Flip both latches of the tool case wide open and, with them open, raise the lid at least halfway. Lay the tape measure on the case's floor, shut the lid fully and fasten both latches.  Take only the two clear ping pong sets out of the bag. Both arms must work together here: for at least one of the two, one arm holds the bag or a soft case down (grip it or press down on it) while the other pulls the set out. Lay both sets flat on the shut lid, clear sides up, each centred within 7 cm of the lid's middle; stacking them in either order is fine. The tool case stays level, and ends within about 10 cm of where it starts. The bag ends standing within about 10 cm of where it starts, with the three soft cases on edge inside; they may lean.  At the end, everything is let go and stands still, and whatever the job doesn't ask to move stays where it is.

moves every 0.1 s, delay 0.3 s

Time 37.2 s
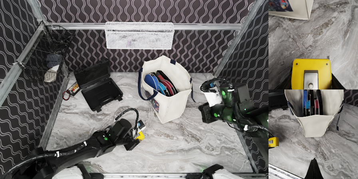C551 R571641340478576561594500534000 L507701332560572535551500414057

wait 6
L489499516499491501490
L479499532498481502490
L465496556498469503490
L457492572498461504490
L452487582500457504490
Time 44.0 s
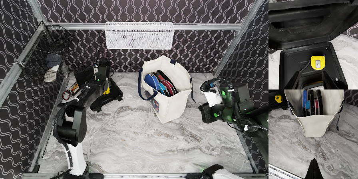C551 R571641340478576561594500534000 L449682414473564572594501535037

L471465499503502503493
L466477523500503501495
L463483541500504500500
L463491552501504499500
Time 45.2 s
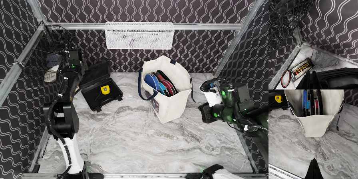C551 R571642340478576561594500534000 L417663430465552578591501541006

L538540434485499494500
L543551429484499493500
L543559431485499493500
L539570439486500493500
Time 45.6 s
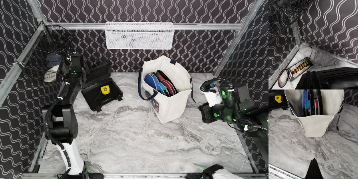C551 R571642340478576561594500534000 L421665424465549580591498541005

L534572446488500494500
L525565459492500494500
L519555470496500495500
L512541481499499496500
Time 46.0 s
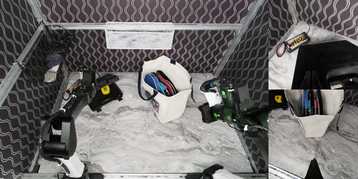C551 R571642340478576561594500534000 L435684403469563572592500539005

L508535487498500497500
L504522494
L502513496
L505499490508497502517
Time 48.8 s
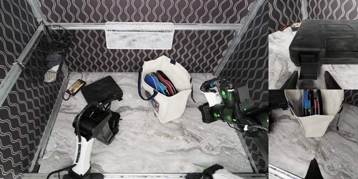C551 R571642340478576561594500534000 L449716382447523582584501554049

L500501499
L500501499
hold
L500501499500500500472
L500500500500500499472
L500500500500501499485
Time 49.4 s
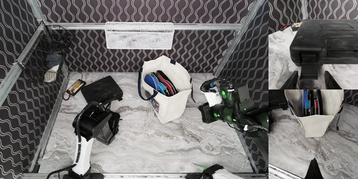C551 R571642340478576561594500534000 L448716382447523582584502554049

L502500501500501499492
L502500501500501499492
L502500501500501499492
L502500501
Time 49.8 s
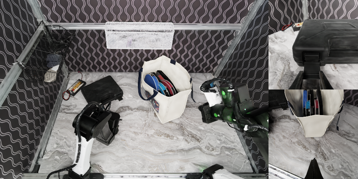C551 R571642340478576561594500534000 L448716381446523581584502555030

L502500501
L500517489483501495490
L498534477467501492490
L498531471457501485490
L498529466452500481490
L501523467450501478490
L503518466448502476490
L504515467448502474490
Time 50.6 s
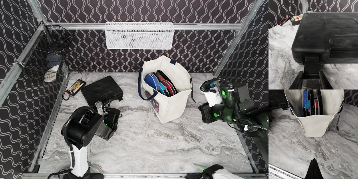C551 R571642340478576561594500534000 L448715381450540576584502554030

L505511467450502474490
L505508471455502476490
L505504476460501477490
L503501490472500483490
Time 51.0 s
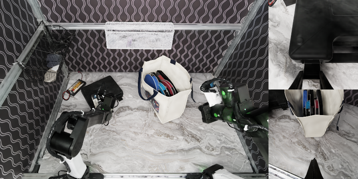C551 R571642340478576561594500534000 L448713381463574556585502553030

L500498501482499488490
L500499501490499493490
L501500500494499496490
L501501499497499498516
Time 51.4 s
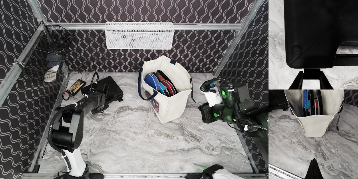C551 R571642340478576561594500534000 L447712381480593530585502553030

L500500500498499499516
L500500500498499499512
hold
L498500500
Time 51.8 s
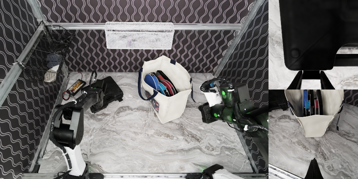C551 R571642340478576561594500534000 L448712381484595525585500553039

hold
L495493512513498508500
L492486525528495515500
L493481524539495521500
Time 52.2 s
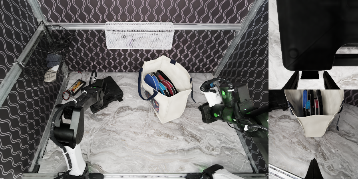C551 R571642340478576561594500534000 L448712382485596524585500553045

L498470522547495524500
L501461520551495524500
L501457519553494523500
L500459514551494522500
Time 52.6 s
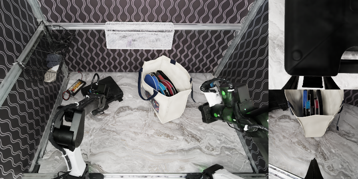C551 R571642340478576561594500534000 L446714382475591534583502555045

L500461508549494521500
L500471504540496518500
L500484499531498516500
L497495499518499511500
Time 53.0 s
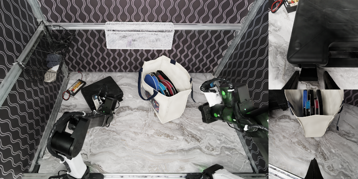C551 R571642340478576561594500534000 L448712382458563565584500554045

L495501501508499506500
L496494503506499502500
L498493502505499501500
L498492501504499501500
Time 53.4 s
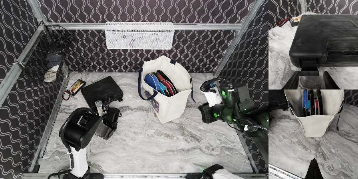C551 R571642340478576561594500534000 L448714382450537579585502553045

L498493500504499501500
L498493500503499501500
L498493500503499501500
L498495499503499501500
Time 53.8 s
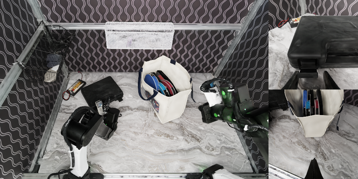C551 R571642340478576561594500534000 L448714382450535579585502553045

L498496498
L498498498
L499501498
hold
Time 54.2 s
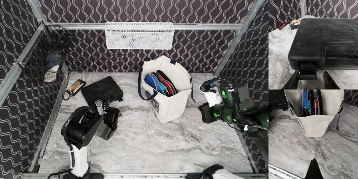C551 R571642340478576561594500534000 L448713383450533580585501553045

L500502499
L500502499
L500502499
hold
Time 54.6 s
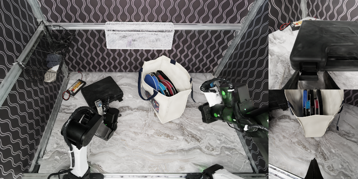C551 R571642340478576561594500534000 L448712383449531580584500554045

hold
L501501496
L502501493500500501500
L502501493
L502499497
L503497500
L502497501
L503497501
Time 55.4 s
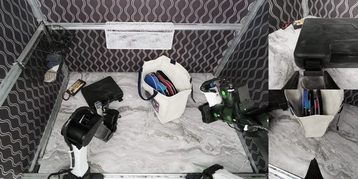C551 R571642340478576561594500534000 L447713381448532579584503554045

L503498500
L503498500
L502498501
hold
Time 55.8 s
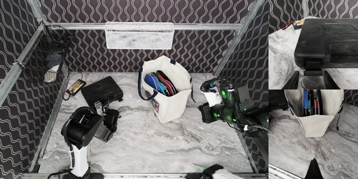C551 R571642340478576561594500534000 L447713381448531579584502554045

hold
hold
L500499501501500500476
L500499501500500500476
L500499500500500500487
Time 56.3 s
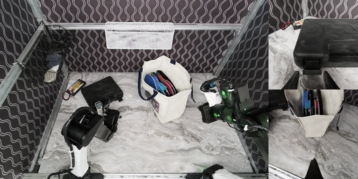C551 R571642340478576561594500534000 L448713380448531580584502554045

L500499500500500500492
L500499500500500500492
L500499500500500500492
hold
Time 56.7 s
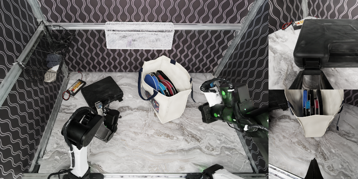C551 R571642340478576561594500534000 L448713381448531580584502554030

hold
L498516488483501495490
L497532474465502490490
L498529470455502483490
L500527467449502478490
L501522468448503476490
L503518468448503474490
L503514471451503474490
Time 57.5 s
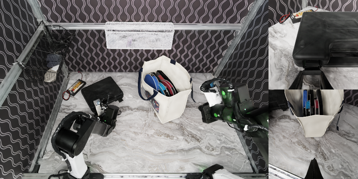C551 R571642340478576561594500534000 L448712380452545575584502554030

L503509475455502475490
L501505489468501481490
L498501502480499487490
L499503499487500492490
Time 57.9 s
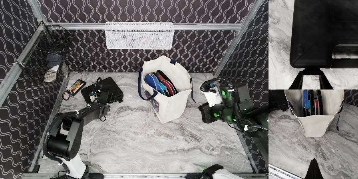C551 R571642340478576561594500534000 L447711380469582547585501553030

L500505496491501495490
L501504493494501497516
L501504493495501497516
L501503495495501497512
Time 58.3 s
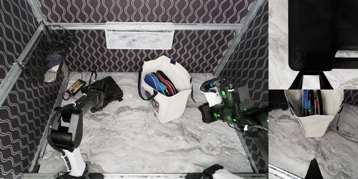C551 R571642340478576561594500534000 L446710383479592532584500554030

L500502496496501498500
L500502497497500499500
L500504497
L505499492500499500500
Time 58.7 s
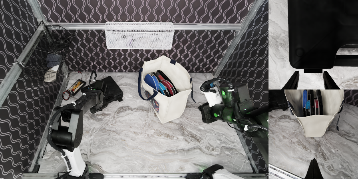C551 R571642340478576561594500534000 L446710382481593530584500554045

L509493488503497501500
L513490492511498505500
L514487496519498509500
L514486503526498512500
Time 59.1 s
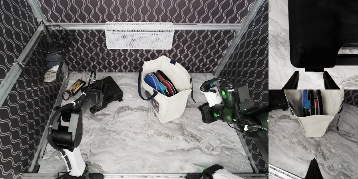C551 R571642340478576561594500534000 L446710381481594528584501554045

L513484509531497513500
L518480520536497515500
L523475530540497516500
L535468540546497517500
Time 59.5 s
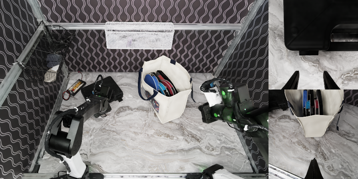C551 R571642340478576561594500534000 L452711376476589538586502551045

L543467544551497519500
L547476538548498520500
L546481531546499520500
L535487524536499516500
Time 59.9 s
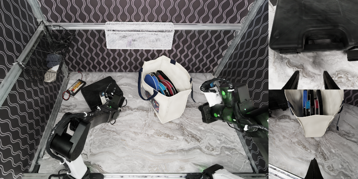C551 R571642340478576561594500534000 L463708383466567566588499547045

L527492518529500512500
L516501521518499507500
L510508527510499502500
L502504526507498499500
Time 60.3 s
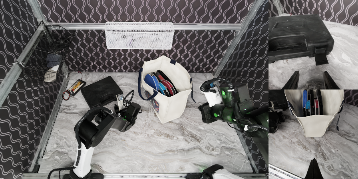C551 R571642340478576561594500534000 L479712392462534586592504539045

L494502520506497498500
L493500510504498498500
L498498505504499498500
L502495502504500498500
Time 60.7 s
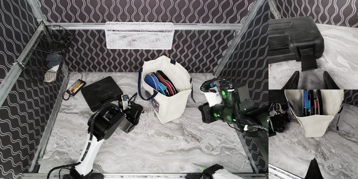C551 R571642340478576561594500534000 L482717399460526588592507539045

L502495502504500498500
L502496501504500498500
L502497501503500498500
L501497500503500498500
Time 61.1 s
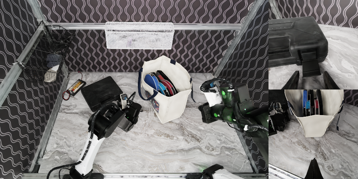C551 R571642340478576561594500534000 L481718401459525588591507541045

L501498500
hold
hold
L499502498
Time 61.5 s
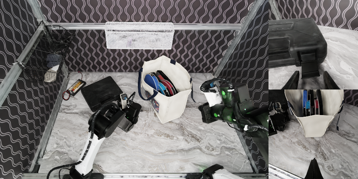C551 R571642340478576561594500534000 L481717401459524588591505541045

L499502498
L499502498
L499502498
L499502498
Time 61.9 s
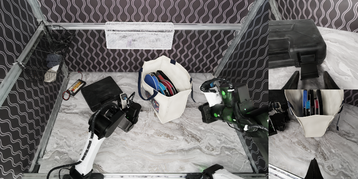C551 R571642340478576561594500534000 L481717401460523589591503541045

L499502498
L499501499
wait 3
L499501499499499500476
L499501499499499500476
L499500500499499500487
L500500500499500500491
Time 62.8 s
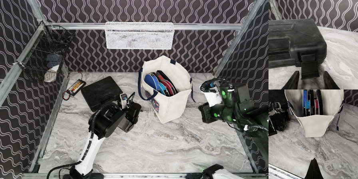C551 R571642340478576561594500534000 L481717401460523589591503541040

L500501500499500500491
L501500500499500500491
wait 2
L497515491485500496490
L495529481471501492490
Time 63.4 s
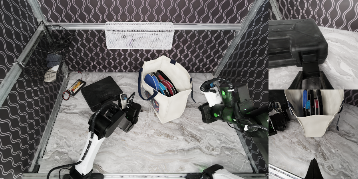C551 R571642340478576561594500534000 L481717401459523588591503541032

L496526476461501486490
L495525471455500482490
L496521471453501480490
L498517470453502479490
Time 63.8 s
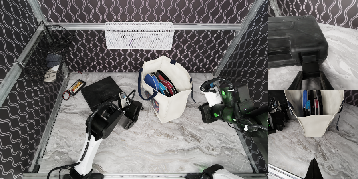C551 R571642340478576561594500534000 L481716401460533585591502542032

L499515469453502479490
L500512469454502478490
L500508472456502479490
L500504478460501479490
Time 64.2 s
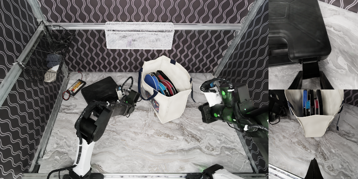C551 R571642340478576561594500534000 L481714400471567568591496542032

L499501494473500485490
L497498506484500490490
L497500505492500495490
L498500504496500498490
